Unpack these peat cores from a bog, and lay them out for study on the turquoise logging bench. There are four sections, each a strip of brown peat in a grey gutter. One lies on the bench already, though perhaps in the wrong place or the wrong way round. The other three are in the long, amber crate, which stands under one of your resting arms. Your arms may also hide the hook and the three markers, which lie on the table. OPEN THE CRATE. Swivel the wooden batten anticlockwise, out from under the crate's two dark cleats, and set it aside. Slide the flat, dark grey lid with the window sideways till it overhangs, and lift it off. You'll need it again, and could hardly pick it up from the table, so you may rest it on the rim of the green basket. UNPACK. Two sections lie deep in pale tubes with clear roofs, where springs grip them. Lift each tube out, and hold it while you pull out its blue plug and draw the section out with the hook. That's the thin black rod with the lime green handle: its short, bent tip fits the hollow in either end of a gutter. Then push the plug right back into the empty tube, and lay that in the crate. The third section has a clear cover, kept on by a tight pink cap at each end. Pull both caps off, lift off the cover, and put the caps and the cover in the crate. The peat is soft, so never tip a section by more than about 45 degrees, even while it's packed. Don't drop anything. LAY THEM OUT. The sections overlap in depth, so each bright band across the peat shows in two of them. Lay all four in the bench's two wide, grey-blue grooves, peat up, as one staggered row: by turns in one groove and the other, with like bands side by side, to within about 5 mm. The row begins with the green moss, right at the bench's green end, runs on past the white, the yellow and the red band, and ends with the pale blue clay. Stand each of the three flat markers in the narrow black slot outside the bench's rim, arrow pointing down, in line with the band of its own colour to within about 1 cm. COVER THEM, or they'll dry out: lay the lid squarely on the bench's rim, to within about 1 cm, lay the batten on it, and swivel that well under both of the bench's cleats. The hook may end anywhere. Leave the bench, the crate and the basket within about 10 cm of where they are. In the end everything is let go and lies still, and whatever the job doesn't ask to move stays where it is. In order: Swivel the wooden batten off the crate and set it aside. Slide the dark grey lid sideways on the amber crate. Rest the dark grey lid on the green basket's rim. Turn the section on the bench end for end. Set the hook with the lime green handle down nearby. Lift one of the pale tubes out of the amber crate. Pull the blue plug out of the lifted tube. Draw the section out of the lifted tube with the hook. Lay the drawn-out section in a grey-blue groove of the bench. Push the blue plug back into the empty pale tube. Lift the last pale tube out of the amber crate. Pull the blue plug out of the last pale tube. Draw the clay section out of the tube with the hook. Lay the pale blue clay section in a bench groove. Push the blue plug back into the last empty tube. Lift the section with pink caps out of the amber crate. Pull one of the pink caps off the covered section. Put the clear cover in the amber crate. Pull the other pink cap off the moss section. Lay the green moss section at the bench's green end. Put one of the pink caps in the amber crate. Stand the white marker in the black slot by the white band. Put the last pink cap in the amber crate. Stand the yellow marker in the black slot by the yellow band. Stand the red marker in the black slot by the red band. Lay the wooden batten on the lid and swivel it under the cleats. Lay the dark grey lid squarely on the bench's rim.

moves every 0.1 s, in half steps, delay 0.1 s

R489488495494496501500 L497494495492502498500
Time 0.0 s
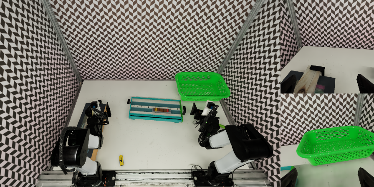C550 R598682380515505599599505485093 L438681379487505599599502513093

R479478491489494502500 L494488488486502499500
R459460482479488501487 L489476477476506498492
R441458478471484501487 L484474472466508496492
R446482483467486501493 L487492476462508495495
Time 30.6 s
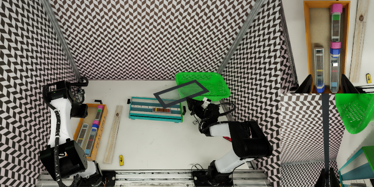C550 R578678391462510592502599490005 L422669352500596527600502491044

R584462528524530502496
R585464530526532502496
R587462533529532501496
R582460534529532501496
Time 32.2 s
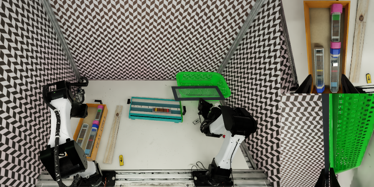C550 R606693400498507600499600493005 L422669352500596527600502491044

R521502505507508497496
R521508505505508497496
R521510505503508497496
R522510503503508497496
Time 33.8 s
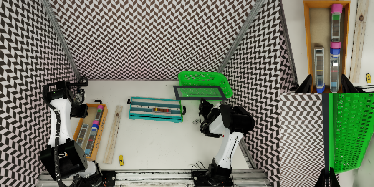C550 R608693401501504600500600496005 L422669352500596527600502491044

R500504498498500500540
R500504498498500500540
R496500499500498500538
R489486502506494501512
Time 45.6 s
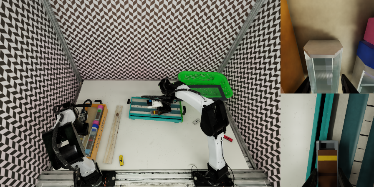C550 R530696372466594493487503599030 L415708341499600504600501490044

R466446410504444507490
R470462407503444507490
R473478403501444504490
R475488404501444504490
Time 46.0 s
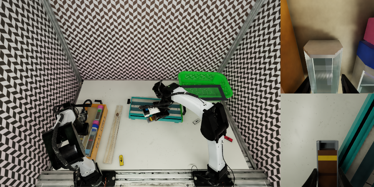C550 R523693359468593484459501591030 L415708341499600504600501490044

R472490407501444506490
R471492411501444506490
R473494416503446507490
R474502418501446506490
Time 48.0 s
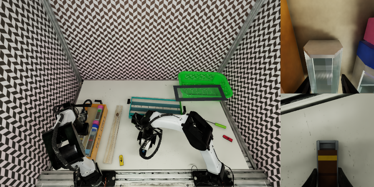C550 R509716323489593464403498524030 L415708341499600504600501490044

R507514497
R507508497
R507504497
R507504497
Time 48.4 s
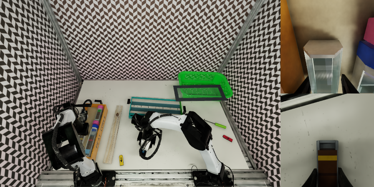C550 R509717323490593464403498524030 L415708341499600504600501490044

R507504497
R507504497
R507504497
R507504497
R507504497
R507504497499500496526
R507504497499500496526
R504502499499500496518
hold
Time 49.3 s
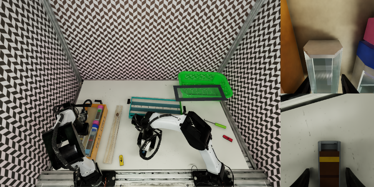C550 R510718322491593464403500524054 L415708341499600504600501490044

R500494502
R500492502
R500486502
R498482501
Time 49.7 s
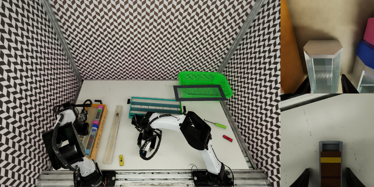C550 R510718322492593463403501524054 L415708341499600504600501490044

R498474501
R498468501
R498456501
R496444501
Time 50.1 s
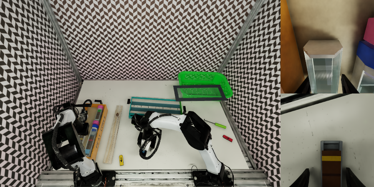C550 R510717322493593463403502524054 L415708341499600504600501490044

R497448503508502502500
R497456503514506501500
R499460506525512498500
R498464510534518496500
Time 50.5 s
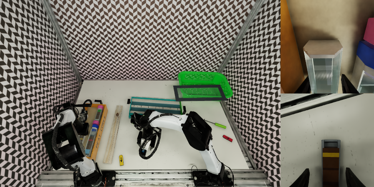C550 R510713322494594465403503523054 L415708341499600504600501490044

R499470512539522493496
R495474519543526492500
R494476525547528492495
R494476527547528492500
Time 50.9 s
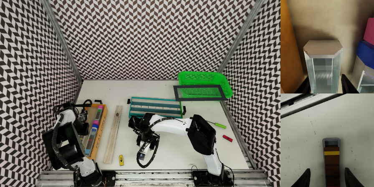C550 R511711322499598481405505529050 L415708341499600504600501490044

R496476524536564496500
R495476523525598500500
R495478521516626504500
R492478517511640507500
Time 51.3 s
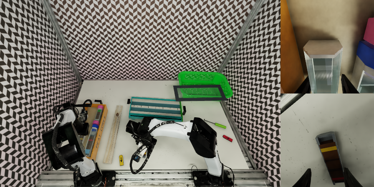C550 R511710323504600496416506554048 L415708341499600504600501490044

R489478514508646508500
R489478512508648510500
R489478512508650510500
R489478510508652510500
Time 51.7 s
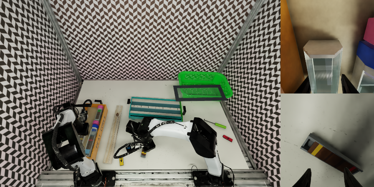C550 R511710323504600497467504594048 L415708341499600504600501490044

R489478510508652510500
R489478510508652510500
R487478511508652510500
R488478509508652510500
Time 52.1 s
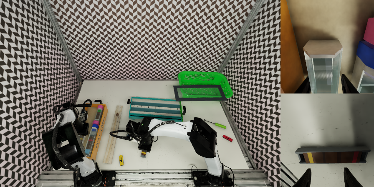C550 R511710323504600498536501593048 L415708341499600504600501490044

R488478509508652510500
R488478509508652510500
R488478509508652510500
R488478509508652510500
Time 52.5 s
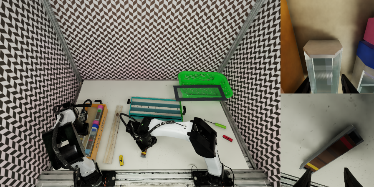C550 R510710324504600498587497549048 L415708341499600504600501490044

R487476511514614511500
R487476511520578511500
R488472516535548510500
R487470520548536507500
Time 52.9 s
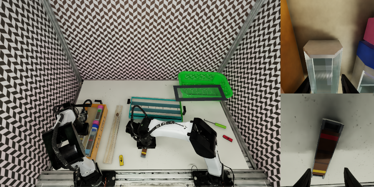C550 R510710323505600501600495500048 L415708341499600504600501490044

R488466526556530507500
R486466534560528506500
R491468537558526507500
R491468539555526509500
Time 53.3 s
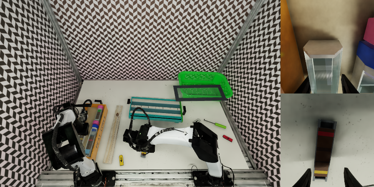C550 R510709323510597523599493488048 L415708341499600504600501490044

R494478536545522509500
R492484533539518509500
R493494529533516510500
R494500527531514509500
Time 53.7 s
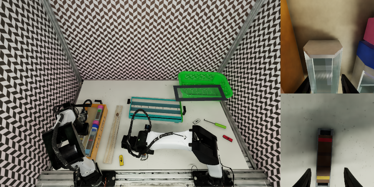C550 R510708325512592536598495482048 L415708341499600504600501490044

R491500522525512508500
R491498521519508507500
R492496519515508508500
R492496519513506507500
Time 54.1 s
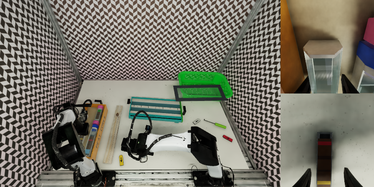C550 R510709326513590542598496479048 L415708341499600504600501490044

R490496516511506507500
R492496517511504507500
R493496513509504506500
R496498509505502503500
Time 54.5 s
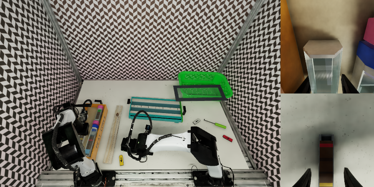C550 R509709327512589545597499477048 L415708341499600504600501490044

R499498506
hold
hold
hold
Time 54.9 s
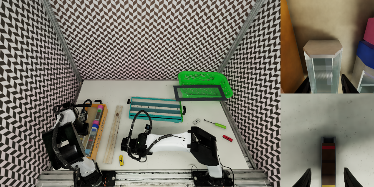C550 R509708328511588546597500476048 L415708341499600504600501490044

hold
R502512499
R503522497
R503530495
R499532496
R497528497
R495524497
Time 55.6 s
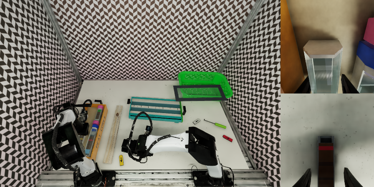C550 R510712327512588546597499476048 L415708341499600504600501490044

R495520497
R495520497
R497520497
R497518497
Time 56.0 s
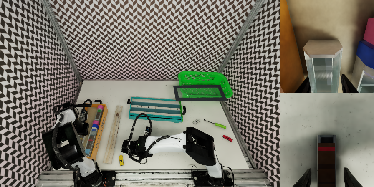C550 R509715328511588546597500476048 L415708341499600504600501490044

R497512497
R497508497
R499506498
R499504496
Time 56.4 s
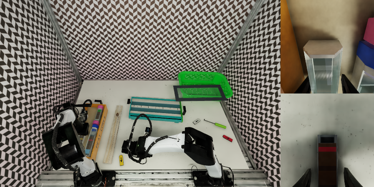C550 R509716328511588546597500476048 L415708341499600504600501490044

R501504496
R501504496
R501504496
R501504496
R499502496
R499502498
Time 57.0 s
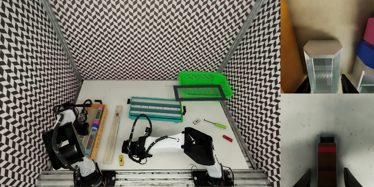C550 R509717328511588546597500476048 L415708341499600504600501490044

hold
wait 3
R498500500500502502470
R498500500500502502470
R498500500500502502483
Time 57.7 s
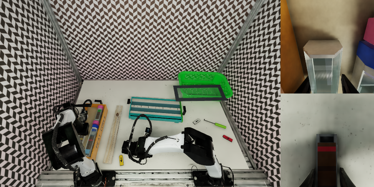C550 R509717327511588546597500476032 L415708341499600504600501490044

R498500500500500500489
R498500500500500500489
R498500500500500500489
R498492500
R498484500
R498470500
R500456500
R505450503500492500490
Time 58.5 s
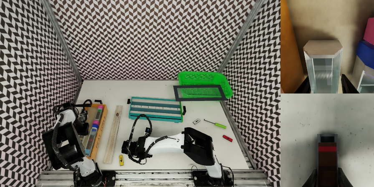C550 R509716327512588546597500476030 L415708341499600504600501490044

R515448508500484502490
R527436517501470502490
R535426527501458502490
R532422538501448502490
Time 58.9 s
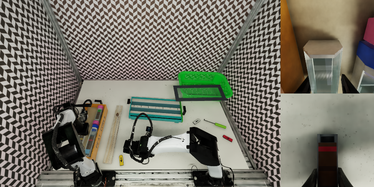C550 R512712327509588546599499484030 L415708341499600504600501490044

R527426550503444505490
R525432553503442503490
R521438552503438503490
R514438555503436503490
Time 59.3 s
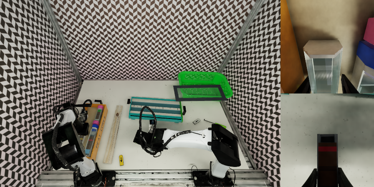C550 R519703333498588547600499506030 L415708341499600504600501490044

R511442558503436503490
R507442559505434505490
R504446561505434505490
R502448560505432505490
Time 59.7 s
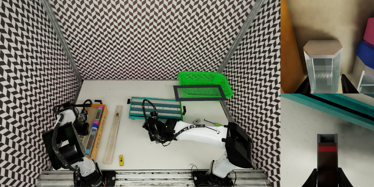C550 R523697342488589543595498531030 L415708341499600504600501490044

R498448561505432505490
R491446564506430508490
R484438570509430512490
R479442573509430512490
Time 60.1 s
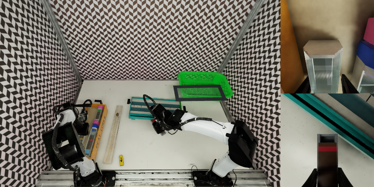C550 R527694351478591536583499555030 L415708341499600504600501490044

R479454571508430510490
R478468569507430506490
R479474565505430505490
R475478562505430505490
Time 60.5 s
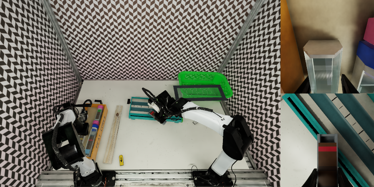C550 R526690364467590529565499576030 L415708341499600504600501490044

R473480562504432507490
R470490557504432507490
R470496550504434509490
R477494529504448509490
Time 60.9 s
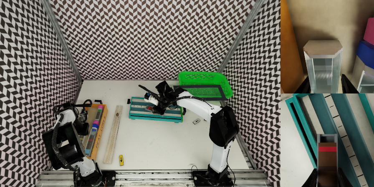C550 R523691375461590518542500591030 L415708341499600504600501490044

R477494519502454509490
R476492515502458509490
R472492522504460509490
R481496518502468509490
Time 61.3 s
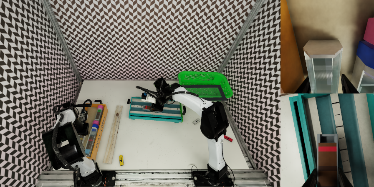C550 R519693379458590510522500597030 L415708341499600504600501490044

R489498510500476508490
R492496506502482509490
R492494506502486511490
R492494508502488511490
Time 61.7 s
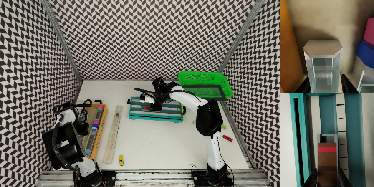C550 R518696381457590505513501599030 L415708341499600504600501490044

R491498510502490511490
R491498512504492511490
R493490513504492511490
R493486513506494512490
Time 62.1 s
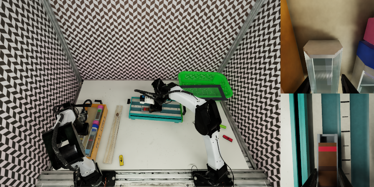C550 R518699380458591503510502599030 L415708341499600504600501490044

R493484511504494511490
R493484511504496511490
R493484511504496511490
R493484511504496511490
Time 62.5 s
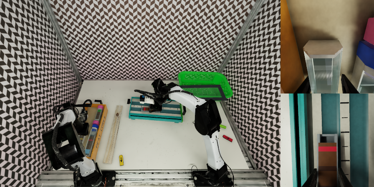C550 R518699381457590503509501600030 L415708341499600504600501490044

R494486509502496509490
R494488507503496507490
R495490503
R495494503
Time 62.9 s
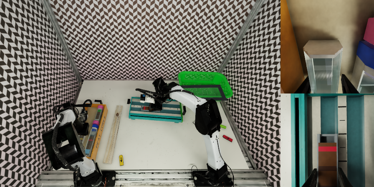C550 R517698382454589503508501600030 L415708341499600504600501490044

R498496501
R500496502
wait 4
R503506503
R505512503
R505512503
R505518503
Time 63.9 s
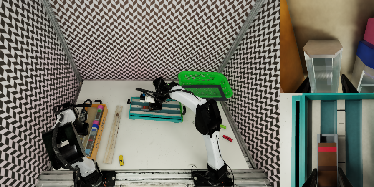C550 R517697382453588504507500600030 L415708341499600504600501490044

R504524499
R505530497
R505536495
R506534493
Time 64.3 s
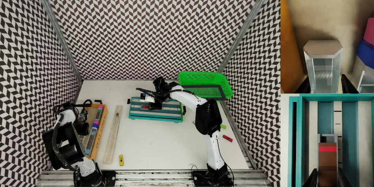C550 R517697383452587505507498600030 L415708341499600504600501490044

R506528493
R506524493
R506522491
R506522491
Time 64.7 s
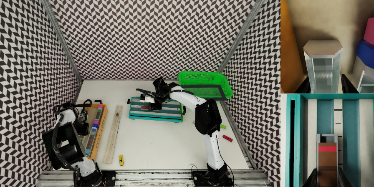C550 R517698384452587505507498600030 L415708341499600504600501490044

R508522492
R506518491
R505512495
R502506499
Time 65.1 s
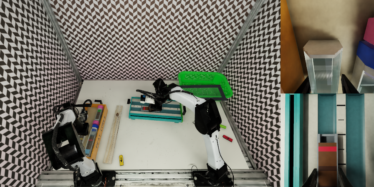C550 R518701382453588503507500600030 L415708341499600504600501490044

hold
hold
hold
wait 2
R500498500502502500514
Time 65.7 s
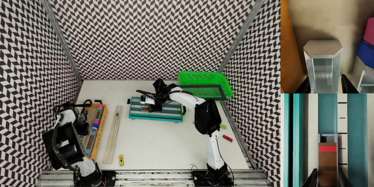C550 R518701382453588503507500600030 L415708341499600504600501490044

R500498500502502500514
R500498500500502500510
R500496500
R500496498
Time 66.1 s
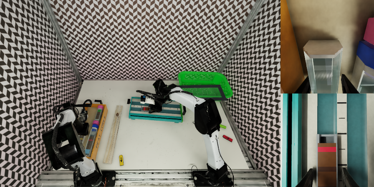C550 R518702383453588504507500600042 L415708341499600504600501490044

R500496498
R500490498
R500484498
R500474498
R500464500
R500448502
R500438502
R513440497
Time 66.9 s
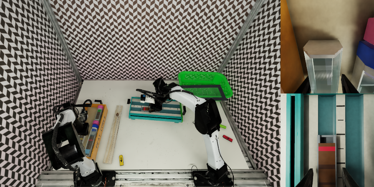C550 R517699383453588503507500600042 L415708341499600504600501490044

R527448492500504498500
R555450486501506496500
R575442485501508494500
R565450484503506495500
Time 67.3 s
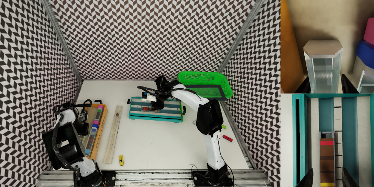C550 R521694382453588504510501600042 L415708341499600504600501490044

R570458483504504493500
R575472478502502492500
R588476475500504490500
R596474477500504490500
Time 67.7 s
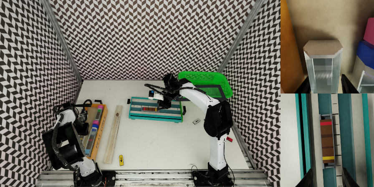C550 R532689381456589505514501599042 L415708341499600504600501490044

R597472480504504491500
R596478475502502490500
R595484473502502490500
R594486475502502490500
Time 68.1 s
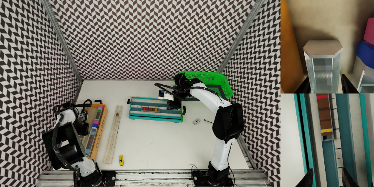C550 R547687379459591507519501598042 L415708341499600504600501490044

R593490472500502490500
R593492472500502490500
R593494472500502490500
R593496470500500490500
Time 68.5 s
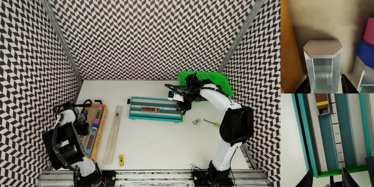C550 R562687376463592509524501597042 L415708341499600504600501490044

R593496470500500490500
R591498470500500490500
R591500470498500489500
R590504468498500489500
